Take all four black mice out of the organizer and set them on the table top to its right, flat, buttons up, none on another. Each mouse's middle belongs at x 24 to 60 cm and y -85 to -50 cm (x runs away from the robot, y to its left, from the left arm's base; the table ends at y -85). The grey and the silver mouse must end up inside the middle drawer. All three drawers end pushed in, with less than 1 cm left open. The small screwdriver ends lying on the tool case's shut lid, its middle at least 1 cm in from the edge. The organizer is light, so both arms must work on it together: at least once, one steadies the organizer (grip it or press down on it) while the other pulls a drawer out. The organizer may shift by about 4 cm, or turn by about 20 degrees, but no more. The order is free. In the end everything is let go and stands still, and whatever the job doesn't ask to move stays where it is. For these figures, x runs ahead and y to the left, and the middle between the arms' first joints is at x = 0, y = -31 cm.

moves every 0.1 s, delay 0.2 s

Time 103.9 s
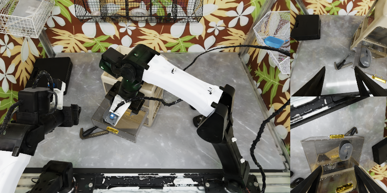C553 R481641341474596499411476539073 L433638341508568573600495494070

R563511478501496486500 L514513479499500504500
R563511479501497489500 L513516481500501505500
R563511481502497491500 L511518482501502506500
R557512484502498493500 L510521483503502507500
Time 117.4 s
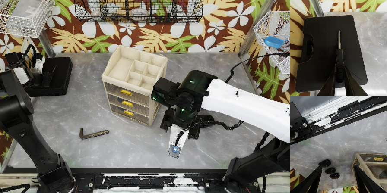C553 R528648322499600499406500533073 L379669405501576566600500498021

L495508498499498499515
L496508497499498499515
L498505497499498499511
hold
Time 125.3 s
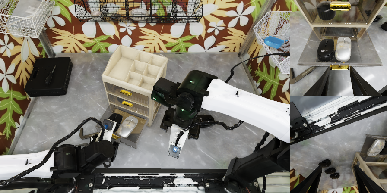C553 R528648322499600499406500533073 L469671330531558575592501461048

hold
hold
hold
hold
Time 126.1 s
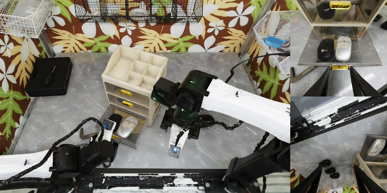C553 R528648322499600499406500533073 L468671330531559575592501461058

R465502505501500502500 L484482487499498502500
R451504508503500504500 L473477493498495505500
R437506516504504506500 L459478506495490509500
R431508522505507507500 L450483513492489512500
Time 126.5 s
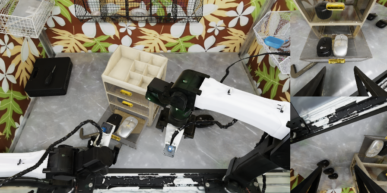C553 R522649323500600499405500532073 L468668325533560573591500459067

R429510531506512508496 L449490517490488512500
R431513536506514508500 L456493513489492510500
R440514539506516508500 L466497509490496507500
R447515541506516507500 L472496509491497504500
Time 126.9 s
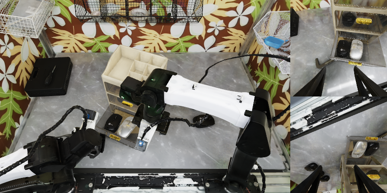C553 R502653329496600501407495537071 L452659331515565574598502478067

R461513535505514506500 L477494511493498501500
R471510530505512505500 L479492513495498499500
R485505520504508503500 L479492516497498498500
R491501512503505503500 L480492518499499498500
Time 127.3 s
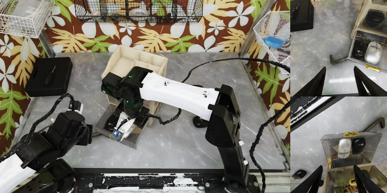C553 R486658339491599505413489548070 L438658335501572569600504495067

R494499508503503502500 L479490521502500498500
R495500507503502502500 L478486524505501498500
R495500506503502502500 L474483526508502498500
R495500506503502502500 L471481527510503499500
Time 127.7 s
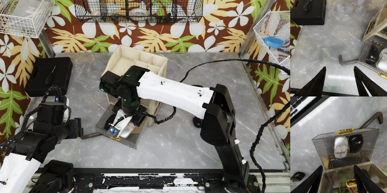C553 R484659341490599506415488552070 L426657338492576564600503509067

R496500505 L468479527512505500500
R498500503 L467476527514506502500
R499501502 L472476526514508503500
L478476524514509504500
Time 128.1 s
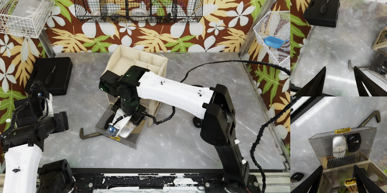C553 R483659343488599508416486553070 L412655341487575565598500521067

L490480520512510504500
L497483516511510504500
L502485513509509504500
L501487511508507504500
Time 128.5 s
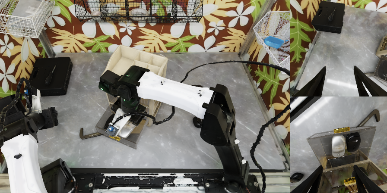C553 R483659343488599509416485553070 L404652344487571569598498520067

L500489510507505504500
L500489510506505504500
L499491508505503503500
L499494506504502502500
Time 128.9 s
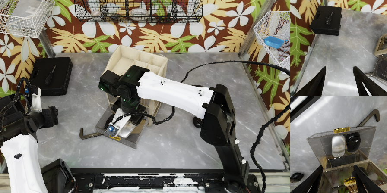C553 R483659343488599509416485553070 L405651346489569572599499516067

L499496503
hold
hold
hold
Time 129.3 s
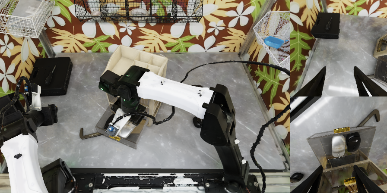C553 R483659343488599509416485553070 L405648348489565575599501513067

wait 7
R499511502499499500500
R498523503499498500500
R497536505499497500495
R494539506499496501495
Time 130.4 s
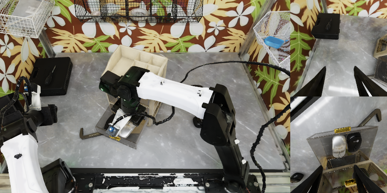C553 R483661343489599509416486553070 L405648348489565575599501513067

R491528506500496503500
R489522505501497504500
R488517504501497505500
R490513502500498504500
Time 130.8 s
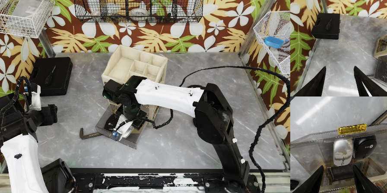C553 R484673345492599507415489552065 L405648348489565575599501513067

R491513501500498503500
R492512501
R494512500
R494510500
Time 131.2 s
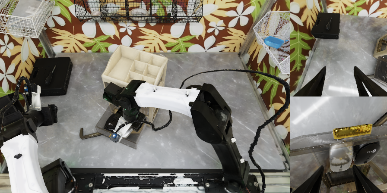C553 R483677345489599508415487551065 L405648347489565575599501513067

R495509499
R495508499
R496509499
R497511498
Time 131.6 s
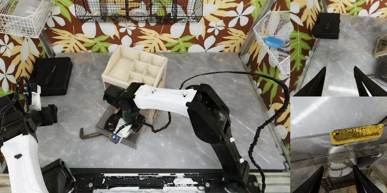C553 R482680346489599509415486551065 L405648347489565575599500513067

R497508498
R497505498
R497502498
R497501498
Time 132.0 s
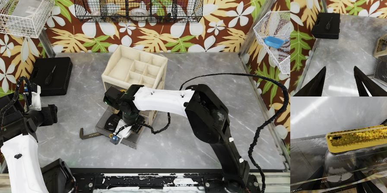C553 R482683346489599509415486551065 L405649347489565575599501514067

R498501497
R498501497
R498501497
R498501498
R498501498
R499501499
hold
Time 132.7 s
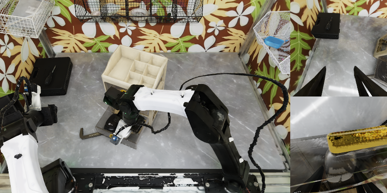C553 R482683346488599508415486550065 L405649347489565575599501514067

hold
hold
hold
R499501500500500500460
R499501500500500500460
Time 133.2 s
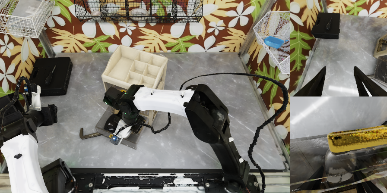C553 R482683346488599508415486550065 L405649347489565575599501514067

R500500500500500500460
R501500500500500500460
R500500500500500500460
hold
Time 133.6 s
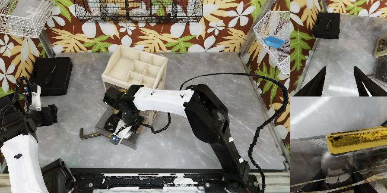C553 R481683346488599507415486550054 L405649347489565575599501514067

R501493501
R501486502
R500476502 L510501503500503500500
R499466501 L519501505499506501500
R499456499 L537502508499511501500
R500451496 L547502510500514502500
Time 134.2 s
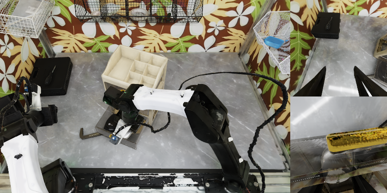C553 R481681345488599507415486550054 L406649348490566575599501513067

R500447489 L554504509501515502500
R499443483 L554503509502514502500
R508444471500499498490 L554500510504512502500
R519447462499499496490 L554497511507510502500
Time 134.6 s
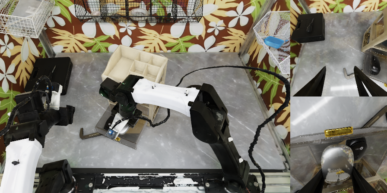C553 R479670346487599507415485550055 L424651350505567574600502491067

R544453460498498495490 L556496510509509500500
R560449462499498496490 L558497510510507499500
R573449469 L562495508511505496500
R574452475 L565493507513504494500
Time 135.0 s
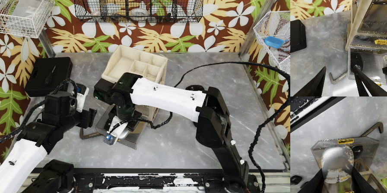C553 R483661335491600503412491547055 L446653351520565574595504470067

R574460481502501501490 L563490507514501491500
R573465486502503502490 L560487508514498488500
R569470487503503503490 L545486518512496489500
R565472485504503503490 L531486526510494490500
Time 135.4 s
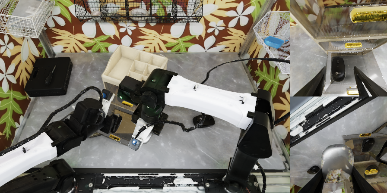C553 R504649327492600503412491548055 L468655349532560574590505457067

R552476485504501503490 L518487531509494491500
R542481488504500503490 L515484530508496492500
R527488493503500501490 L512480523507497493500
R517492495 L510481515506499494500
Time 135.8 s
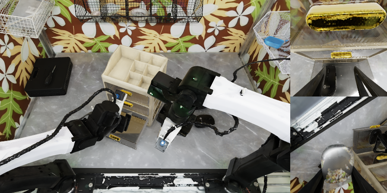C553 R522642324488599506415487550055 L477658354532556577591504459067

R510493497 L510480509506500495500
R508494498 L508483507505500496500
R508494498 L507486506504500497500
R508494498 L506487506503500497500
